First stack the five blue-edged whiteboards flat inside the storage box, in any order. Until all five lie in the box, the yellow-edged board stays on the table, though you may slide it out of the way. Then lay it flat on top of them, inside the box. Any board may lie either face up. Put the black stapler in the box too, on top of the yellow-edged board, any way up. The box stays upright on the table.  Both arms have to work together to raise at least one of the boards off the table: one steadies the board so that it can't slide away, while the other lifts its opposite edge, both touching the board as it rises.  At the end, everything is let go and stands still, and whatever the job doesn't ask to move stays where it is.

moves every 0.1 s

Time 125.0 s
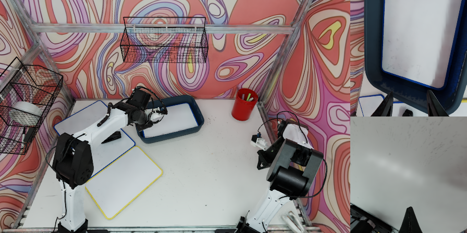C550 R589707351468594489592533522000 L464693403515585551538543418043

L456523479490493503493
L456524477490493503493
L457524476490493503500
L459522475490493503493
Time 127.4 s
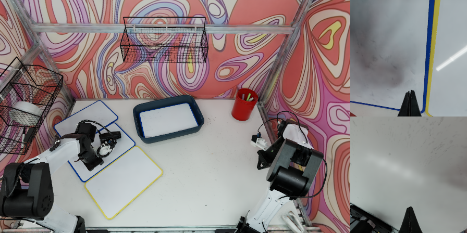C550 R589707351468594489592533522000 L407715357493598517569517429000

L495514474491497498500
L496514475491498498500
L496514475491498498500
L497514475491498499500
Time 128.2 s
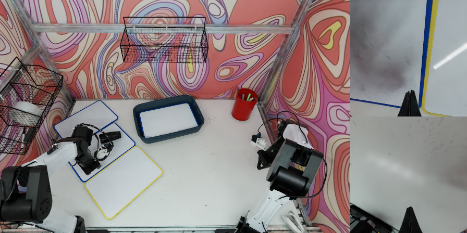C550 R589707351468594489592533522000 L405716353493599514571514431000

L500511482492499499500
L500511482492499499500
L500511482493499499500
L500510485493499499500
L500507490495500499500
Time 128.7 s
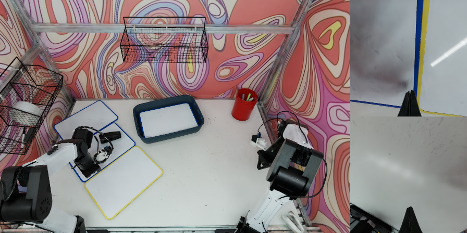C550 R589707351468594489592533522000 L405718349494599509571511431000

L501503496
L501503498
L500503499
L500503500
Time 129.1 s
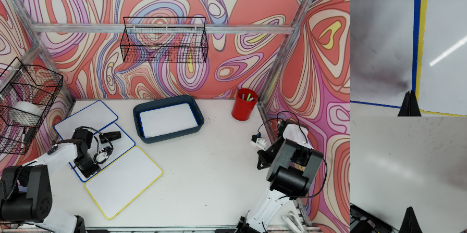C550 R589707351468594489592533522000 L405719348494600508572510431000

hold
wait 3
L499501500
L499502499
L499504499
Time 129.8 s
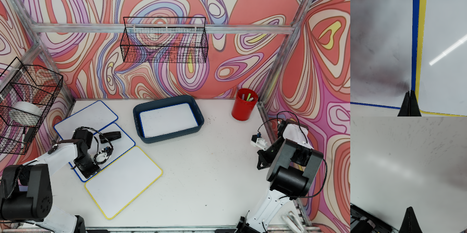C550 R589707351468594489592533522000 L405719348494600507571509431000

L499506499
L500506501
L500506502
L500506503
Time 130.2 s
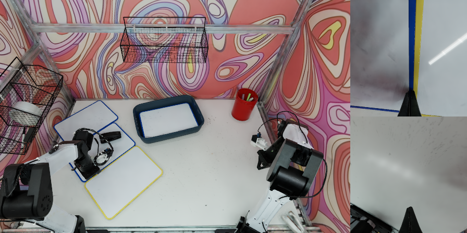C550 R589707351468594489592533522000 L405721347494600506571508430000

L500506503
L501504502502499500500
L502503500
L503503498502497500500
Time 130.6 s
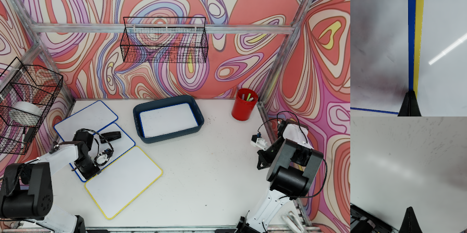C550 R589707351468594489592533522000 L405722347494600506571508430000

L503503497502497500500
L504503495501496500500
L504503493500495500500
L505503490500494500500
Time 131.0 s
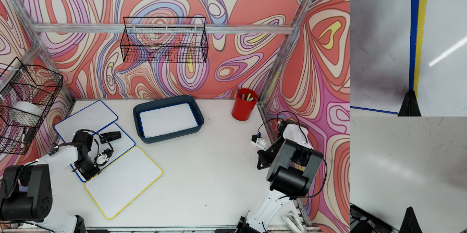C550 R589707351468594489592533522000 L405722347494599508573510433000

L506504487499493500500
L508504484499492500500
L510505480498491500500
L513506474497489499500
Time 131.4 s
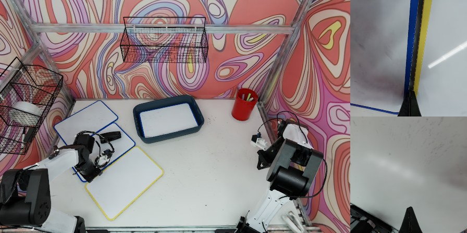C550 R589707351468594489592533522000 L407722345493599510577512437000

L514506469496487499500
L517502468498482499500
L520503461497478499500
L521502460496477499500
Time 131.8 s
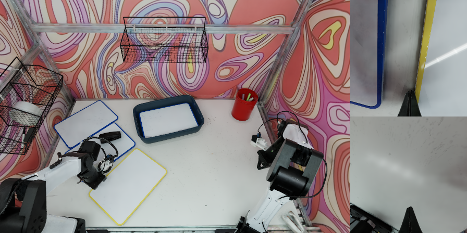C550 R589707351468594489592533522000 L412723337492599510585512448000

L519502462496477499500
L516502464495478499500
L515502466496479500500
L521502463496477500500
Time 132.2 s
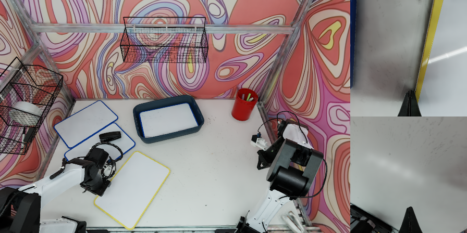C550 R589707351468594489592533522000 L418723329492599508592511463000

L527502460496474499500
L524502463496475499500
L524502465496474499500
L527502467497473500500
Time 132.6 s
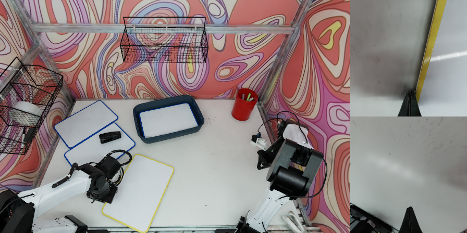C550 R589707351468594489592533522000 L428723321491599507597511479000

L524502471497477499500
L524502475497478499500
L521502479497480499500
L518501483497485499500
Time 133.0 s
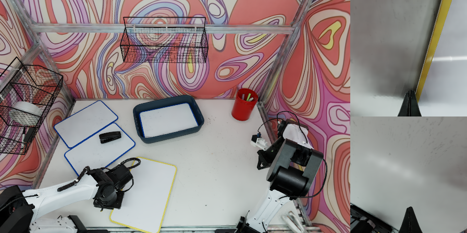C550 R589707351468594489592533522000 L435723314489599505599511493000

L519501485497488499500
L519502487497491498500
L517502490497494498500
L509501493498495497500
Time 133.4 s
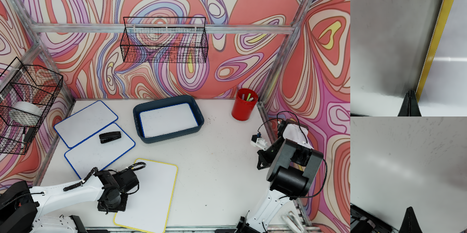C550 R589707351468594489592533522000 L438723312487599503599513499000

L502500495498496497500
L502500495498497497500
L500499495498498497500
L497498496499498497500
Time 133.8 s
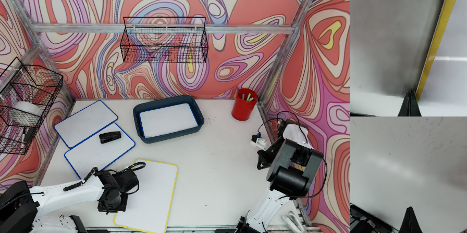C550 R589707351468594489592533522000 L439723311489599502599511501000

L494496497
L492495498
L491495499
L492496499
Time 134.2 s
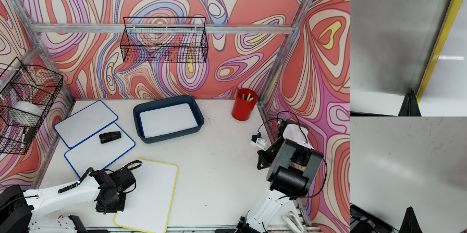C550 R589707351468594489592533522000 L438722311492600500600508503000

L494497499
L495498499
L495498499
L496498500
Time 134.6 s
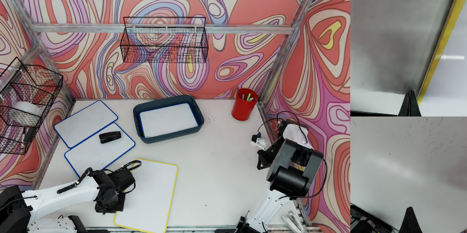C550 R589707351468594489592533522000 L437722310492600500600508502000

L496498500
L497499501
L497499501
L498500502
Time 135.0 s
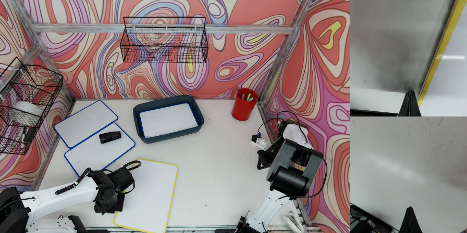C550 R589707351468594489592533522000 L437722310491600500600509502000

L499500502
L499500501
L497488501
L495476500
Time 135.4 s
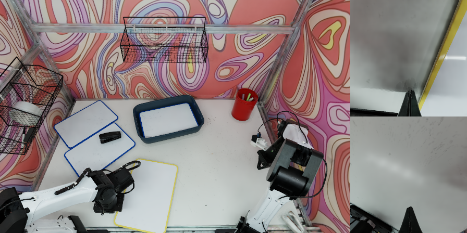C550 R589707351468594489592533522000 L435721310490600501599510502000

L497477503500505500514
L501483506500511500507
L501492506499515501506
L502496507498517501500
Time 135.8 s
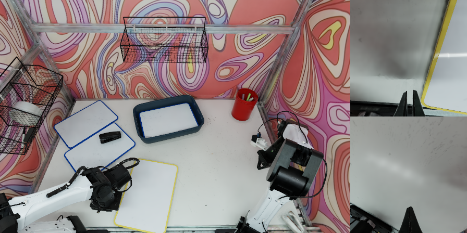C550 R589707351468594489592533522000 L434716311490599501599510493007

L504496511498520501510
L506496514498523501508
L507496516498525501513
L508497517499526500509
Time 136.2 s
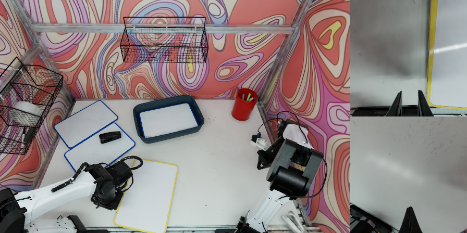C550 R589707351468594489592533522000 L434716313487599500595512472022

L508497518499527500513
L508497518499528500509
L509497519498528499513
L509498520498527499509
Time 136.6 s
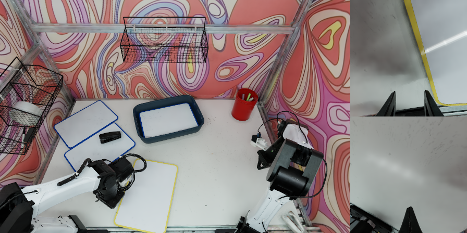C550 R589707351468594489592533522000 L434716316485599499585512449038

L509498520498527499513
L509499520498528499509
L509499520498528499512
L509499521498528499508
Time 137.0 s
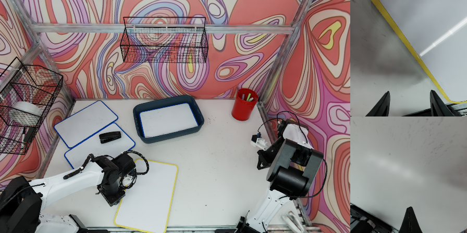C550 R589707351468594489592533522000 L434716320484599499569511428054

L508500521498527499513
L508500521498527499509
L508500520498527499513
L508500520497528499509
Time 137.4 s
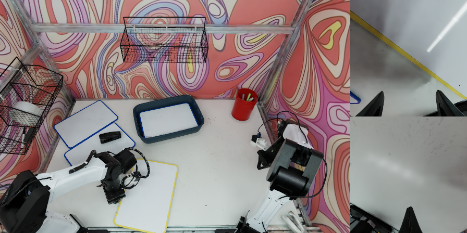C550 R589707351468594489592533522000 L433717325482598499548508413070

L508501520497528499513
L508501520496527499509
L508501516498520498505
L508501516498518498509
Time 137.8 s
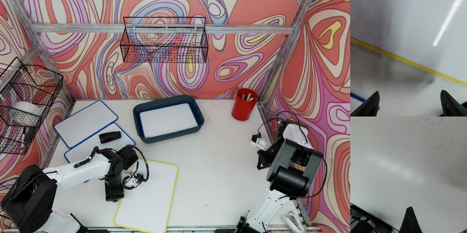C550 R589707351468594489592533522000 L433717328480598499527504404083

L507501515498517498509
L507501516498517498500
L507502516498516498508
L508502516498515498508
